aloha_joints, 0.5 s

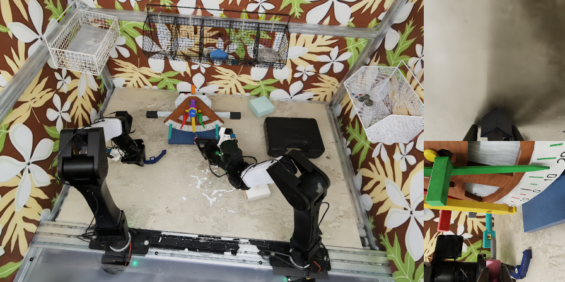R joints 45 112 49 53 -3 78, 358 76 123, 65 74 -18, 3 -26 -96, 11. L joints 8 105 64 -50 15 -83, 309 306 16, 0 -26 -97, 100 0 0, 30. Camera -158 2 876, 57 2 -82, 8 -100 3
[0.138, 1.833, 1.115, -0.869, 0.263, -1.444, 0.32, 0.783, 1.954, 0.858, 0.923, -0.055, 1.354, 0.12]

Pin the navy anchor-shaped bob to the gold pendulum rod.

[0.135, 1.834, 1.110, -0.857, 0.263, -1.444, 0.00, 0.783, 1.954, 0.858, 0.923, -0.055, 1.354, 0.00]
